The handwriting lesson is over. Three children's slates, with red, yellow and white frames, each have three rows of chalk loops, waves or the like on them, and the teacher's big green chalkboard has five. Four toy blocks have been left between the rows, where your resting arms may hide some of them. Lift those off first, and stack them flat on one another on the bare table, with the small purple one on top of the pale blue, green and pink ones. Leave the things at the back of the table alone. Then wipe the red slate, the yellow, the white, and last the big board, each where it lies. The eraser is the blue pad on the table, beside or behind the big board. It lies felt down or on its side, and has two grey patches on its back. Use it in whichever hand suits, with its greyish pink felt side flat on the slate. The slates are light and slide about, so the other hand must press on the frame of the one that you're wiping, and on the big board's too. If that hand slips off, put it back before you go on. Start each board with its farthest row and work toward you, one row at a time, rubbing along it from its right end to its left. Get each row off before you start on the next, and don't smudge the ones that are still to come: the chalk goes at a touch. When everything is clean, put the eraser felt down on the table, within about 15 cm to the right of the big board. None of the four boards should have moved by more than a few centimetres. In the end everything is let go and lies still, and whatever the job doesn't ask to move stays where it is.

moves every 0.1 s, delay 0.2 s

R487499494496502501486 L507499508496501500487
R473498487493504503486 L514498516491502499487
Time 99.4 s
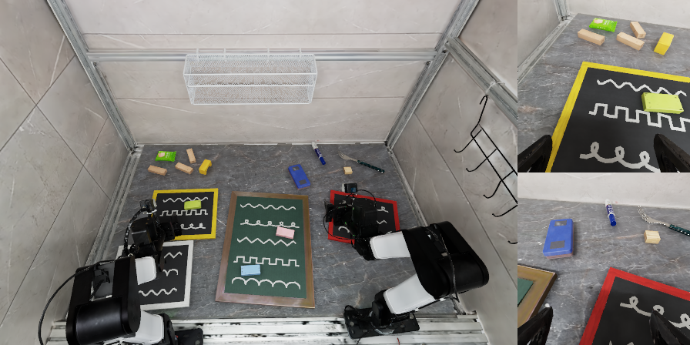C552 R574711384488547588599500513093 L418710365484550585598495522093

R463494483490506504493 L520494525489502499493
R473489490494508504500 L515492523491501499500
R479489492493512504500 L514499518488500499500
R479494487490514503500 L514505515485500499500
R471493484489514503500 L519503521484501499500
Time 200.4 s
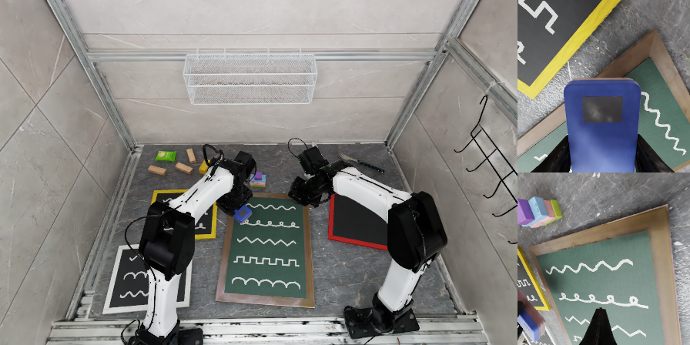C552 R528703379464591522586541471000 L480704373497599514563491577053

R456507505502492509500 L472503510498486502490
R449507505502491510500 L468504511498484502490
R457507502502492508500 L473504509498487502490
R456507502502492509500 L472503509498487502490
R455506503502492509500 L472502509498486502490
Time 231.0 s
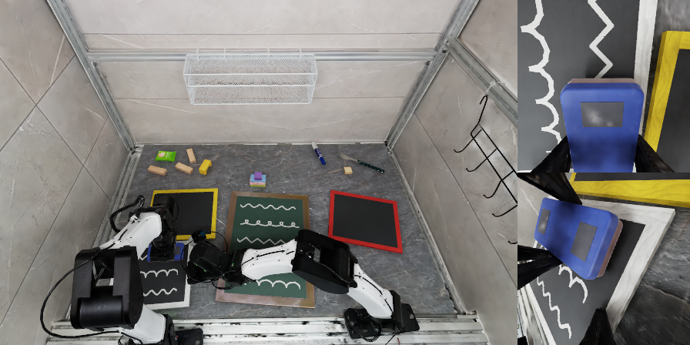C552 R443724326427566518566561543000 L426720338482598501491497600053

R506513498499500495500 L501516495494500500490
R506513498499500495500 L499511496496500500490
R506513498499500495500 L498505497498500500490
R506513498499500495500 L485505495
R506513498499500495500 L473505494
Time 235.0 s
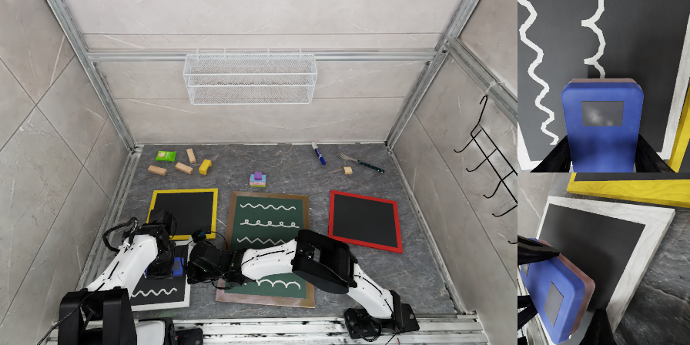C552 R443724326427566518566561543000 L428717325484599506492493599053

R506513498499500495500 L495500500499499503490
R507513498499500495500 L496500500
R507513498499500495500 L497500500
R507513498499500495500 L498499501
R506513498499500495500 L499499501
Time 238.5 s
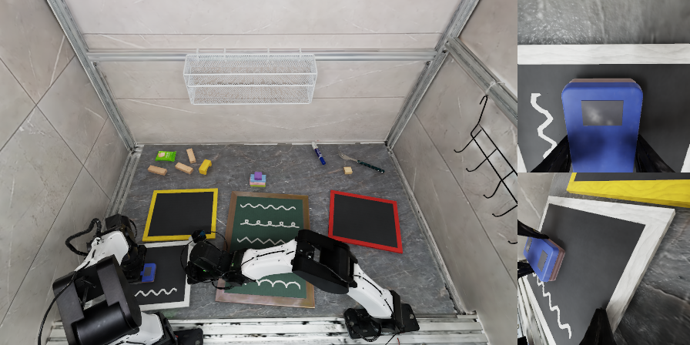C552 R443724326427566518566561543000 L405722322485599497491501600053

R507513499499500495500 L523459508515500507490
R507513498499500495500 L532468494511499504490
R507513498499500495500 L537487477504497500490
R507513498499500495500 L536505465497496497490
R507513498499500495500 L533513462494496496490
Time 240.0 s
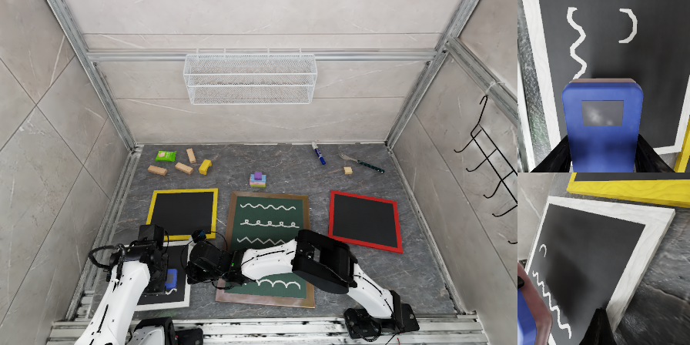C552 R443724326427566518566561543000 L426713314481598510492489599053

R507513498499500495500 L505513491495499499490
R507513498499500495500 L503510491497499500490
R507513498499500495500 L502508493
R507513498499500495500 L501507493
R507513498499500495500 L501506493
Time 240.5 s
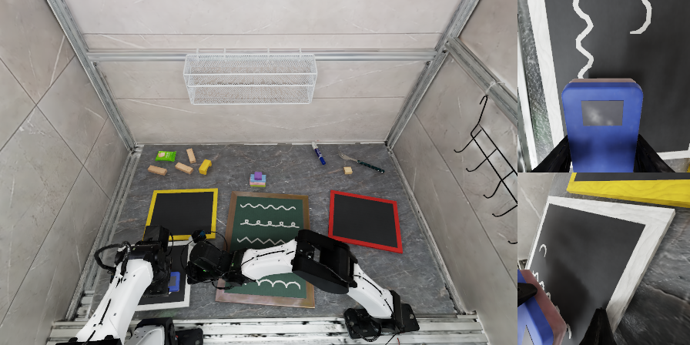C552 R443724326427566518566561543000 L428716313482598507491492599053

R507513498499500495500 L500506493
R507513498499500495500 L500505494
R507513498499500495500 L500502497
R507513498499500495500
R507513498499500495500
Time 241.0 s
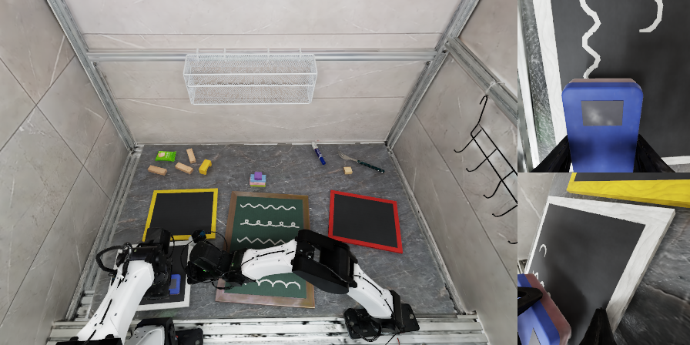C552 R443724326427566518566561543000 L428717311481598505491493599053

R507513498499500495500
R507513498499500495500
R507513498499500495500
R507513498499500495500
R507513498499500495500 L497486507506500500490
R507513498499500495500 L493471514512500501490
R507513498499500495500 L482473524511501500490
R507513498499500495500 L473480530506501499490
R507513498499500495500 L471492531500503498490
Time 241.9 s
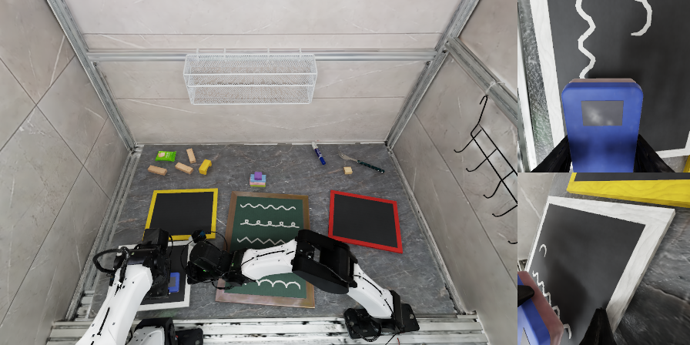C552 R443724326427566518566561543000 L426712314480597514490484598053

R507513498499500495500 L483498525500505497490
R507513498499500495500 L488499526502506497490
R507514498499500495500 L489498526503505497490
R507513498499500495500 L487500527501504496490
R507513498499500495500 L490500523502504496490
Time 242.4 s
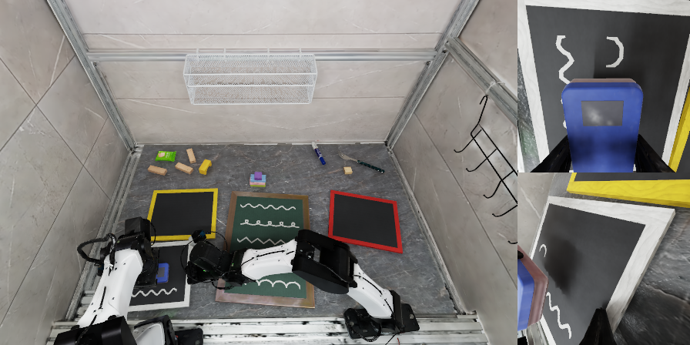C552 R443724326427566518566561543000 L418713320481598508489490599053

R507513498499500495500 L496500517502503497490
R507513498499500495500 L501501513502503497490
R507513498499500495500 L503503511501502497490
R507513498499500495500 L503504510501501497490
R507513498499500495500 L504504509501501497490
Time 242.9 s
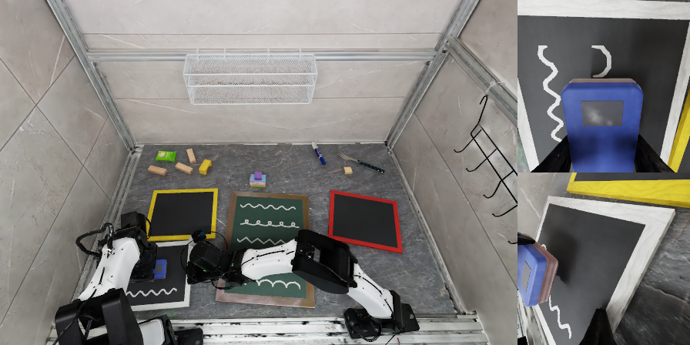C552 R443724326427566518566561543000 L415716322483599505490494599053

R507513498499500495500 L505505508501501496490
R507513498499500495500 L505505507500501496490
R507513498499500495500 L505504506501501497490
R507513498499500495500 L505502506501501497490
R507513498499500495500 L504501506502500497490
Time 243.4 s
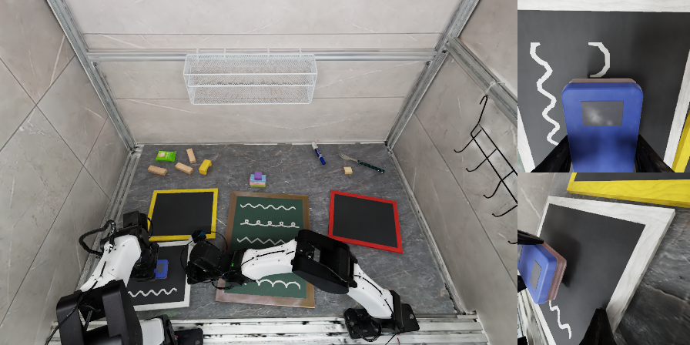C552 R443724326427566518566561543000 L416717323484599503491496599053

R507513498499500495500 L503501504501500497490
R507513498499500495500 L503501504501500497490
R507513498499500495500 L503501504501500497490
R507513498499500495500 L503500504
R507513498499500495500 L502499503
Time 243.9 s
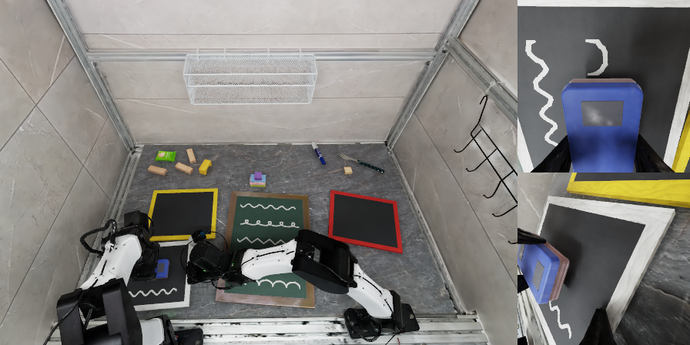C552 R443724326427566518566561543000 L417718324485599504491495599053

R507513498499500495500 L500499503
R507513498499500495500 L499498503
R507513498499500495500 L499498502
R507513498499500495500 L499498502
R507513498499500495500 L499498502
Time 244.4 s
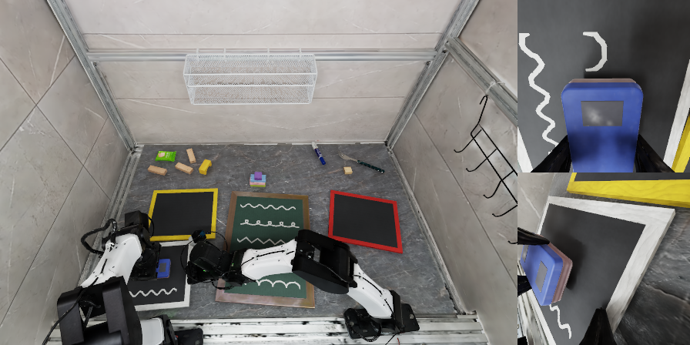C552 R443724326427566518566561543000 L417718324487599504491495599053

R507513498499500495500 L499498502
R507513498499500495500 L499499501
R507513498499500495500
R507513498499500495500
R507513498499500495500
R507513498499500495500 L500509497497500499490
R507513498499500495500 L501519495494500498490
R507513498499500495500 L502521494493500498490
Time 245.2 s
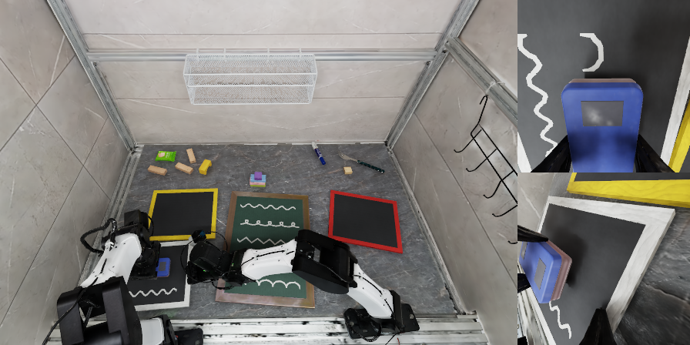C552 R443724326427566518566561543000 L417718325487599504491495599053

R507513498499500495500 L503519493494500498490
R507513498499500495500 L502515492495500499490
R507513498499500495500 L503515490495500499490
R507513498499500495500 L501507491497500499490
R507513498499500495500 L499500492499500500490
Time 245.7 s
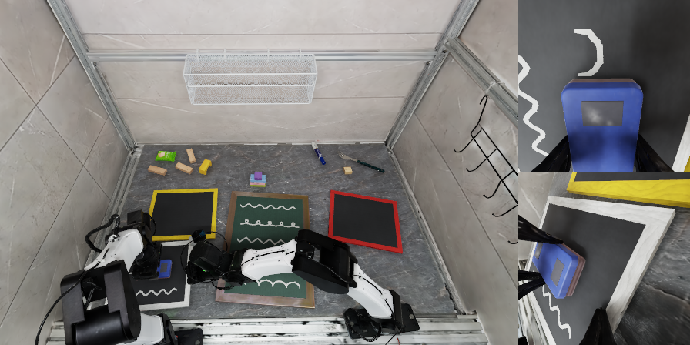C552 R443724326427566518566561543000 L417723325489599500491499600053

R507513498499500495500 L490500491
R507513498499500495500 L481500490
R507513498499500495500 L473500491
R507513498499500495500 L473500494
R507513498499500495500 L475499497500504499490
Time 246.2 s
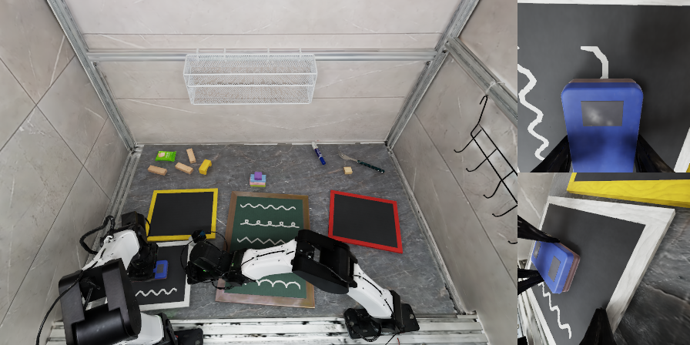C552 R443724326427566518566561543000 L412723323489599499488500599053

R507513498499500495500 L477499498500505498490
R507513498499500495500 L488507497498505497490
R507513498499500495500 L499515496496505496490
R507513498499500495500 L505515496496505496490
R507513498499500495500 L505513496497504497490
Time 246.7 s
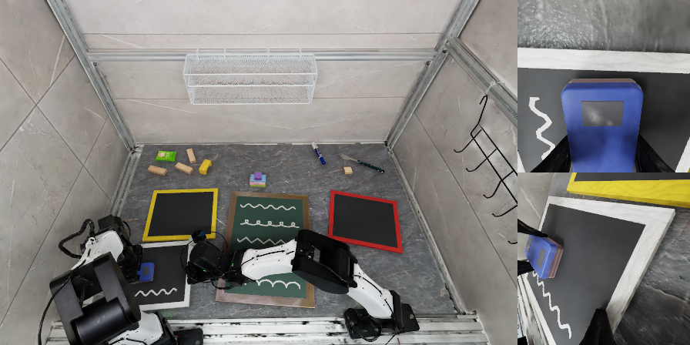C552 R443724326427566518566561543000 L403723322490599498487501599052

R507513498499500495500 L505500500501504500490
R507513498499500495500 L504487503504504504490
R507513498499500495500 L516472506509504506490
R507513498499500495500 L527459508514503507490
R507513498499500495500 L535469493510501504490
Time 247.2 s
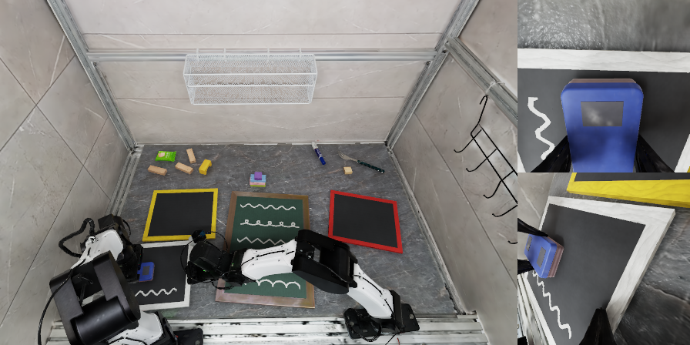C552 R443724326427566518566561543000 L404720324487599503490496599052

R507513498499500495500 L538489474
R507513498499500495500 L537507462496497497490
R507513498499500495500 L533513461493497497490
R507513498499500495500 L527511467494497498490
R507513498499500495500 L521509473495498499490
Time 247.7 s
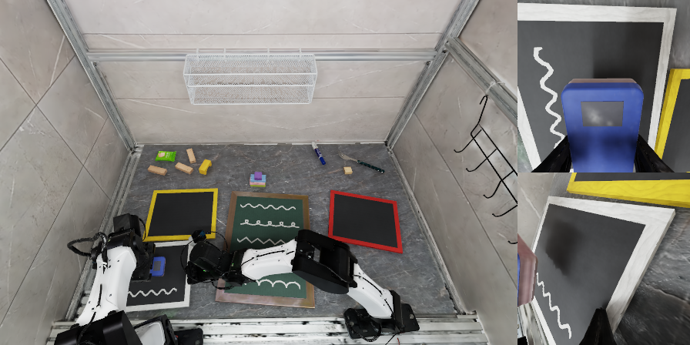C552 R443724326427566518566561543000 L418711320485598514493484599052

R507513498499500495500 L516509476495498499490
R507513498499500495500 L509508481496498500490
R507513498499500495500 L507511484495498500490
R507513498499500495500 L506513486494499500490
R507513498499500495500 L506514487494499500490
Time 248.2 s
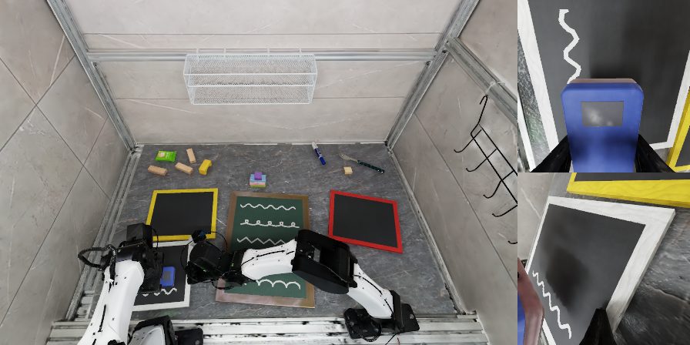C552 R443724326427566518566561543000 L425712315487598513492486599053

R507513498499500495500 L505514488494499500490
R507513498499500495500 L505514488494500501490
R507513498499500495500 L505514489494500501490
R507513498499500495500 L503513491495500501490
R507513498499500495500 L501510492496499501490
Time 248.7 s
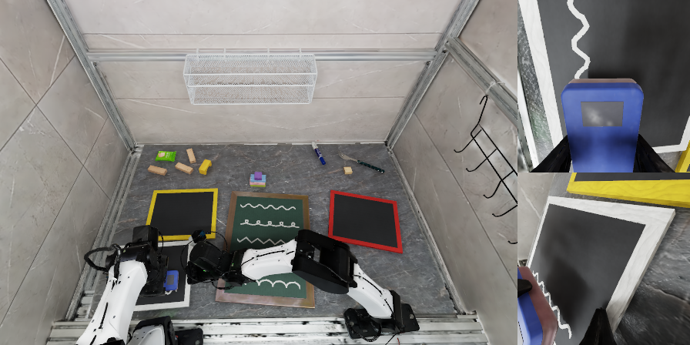C552 R443724326427566518566561543000 L427715313489599508492491599053

R507513498499500495500 L499508493497499502490
R507513498499500495500 L499507493497500502490
R507513498499500495500 L499507493497500502490
R507513498499500495500 L499507492497501501490
R507513498499500495500 L499505493
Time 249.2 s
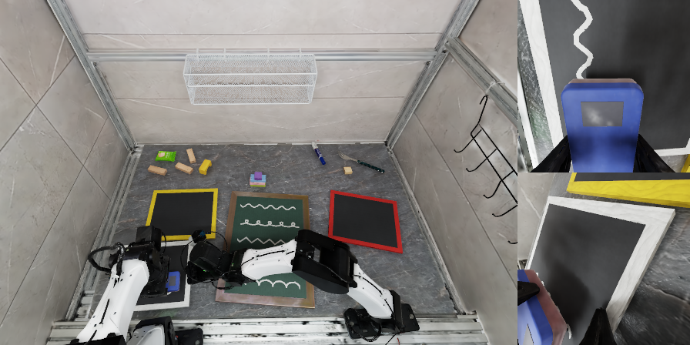C552 R443724326427566518566561543000 L428716313489599507490492599053

R507513498499500495500 L499502496
R507513498499500495500 L499501498
R507513498499500495500
R507513498499500495500
R507513498499500495500
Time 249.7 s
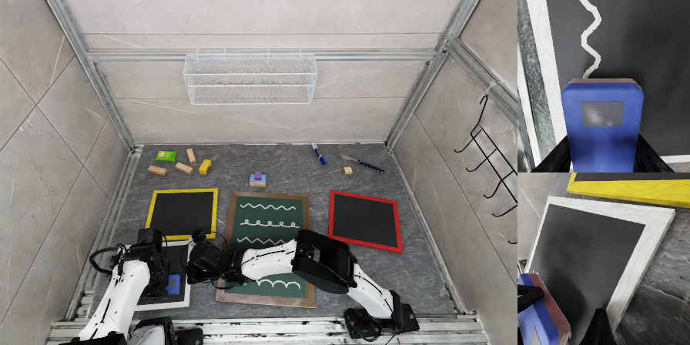C552 R443724326427566518566561543000 L428718311488599505491494599053

R507513498499500495500
R507513498499500495500
R507513498499500495500 L501508498497500499490
R507514498499500495500 L501518495494500497490
R507514498499500495500 L501519495493500497490
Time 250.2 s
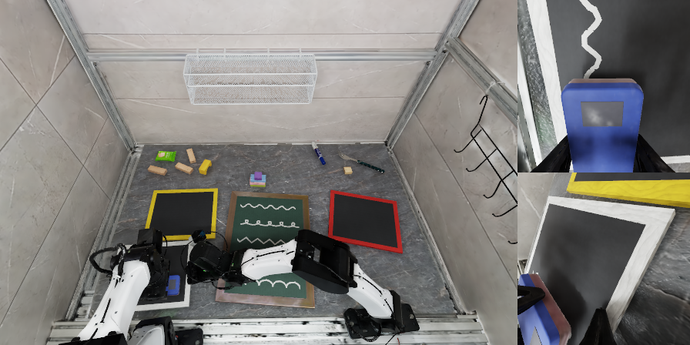C552 R443724326427566518566561543000 L428718311488599505492494599053

R507513498499500495500 L501515497495499497490
R507513498499500495500 L502510500498500498490
R507513498499500495500 L502508500
R507513498499500495500 L501504500
R507513498499500495500 L499500501501499499490
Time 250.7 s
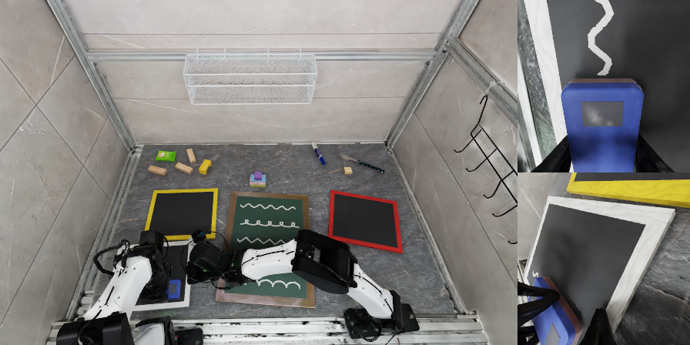C552 R443724326427566518566561543000 L427723309489599498492501600053

R507513498499500495500 L487500500
R507513498499500495500 L475500498
R507513498499500495500 L466500497
R507513498499500495500 L466500498500503499490
R507513498499500495500 L465500500500505499490
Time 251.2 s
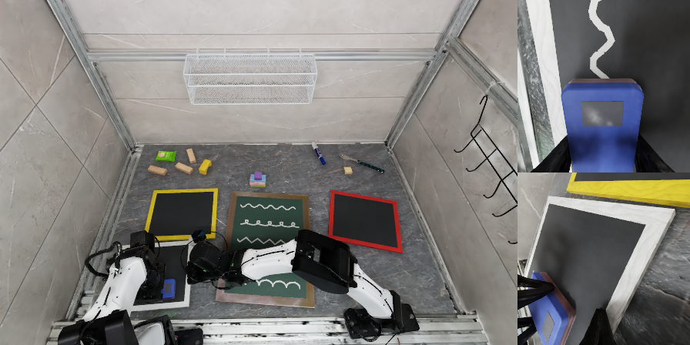C552 R443724326427566518566561543000 L420723308489599499487500599053

R507513498499500495500 L462500500499505500490
R507513498499500495500 L462499501500505501490
R507513498499500495500 L463497501500504503490
R507513498499500495500 L474503502499504503490
R507513498499500495500 L485509502498503502490
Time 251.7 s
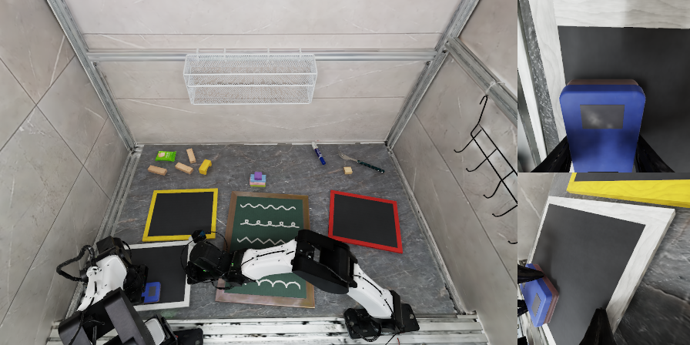C552 R443724326427566518566561543000 L410723307496600499489501599052

R507514498499500495500 L490509503498502502490
R507513498499500495500 L490509504
R507513498499500495500 L488496507503501507490
R507513498499500495500 L487485510506501511490
R504492499500500499500 L487473512509500513490
R501470500501500504500 L488462513512500513490
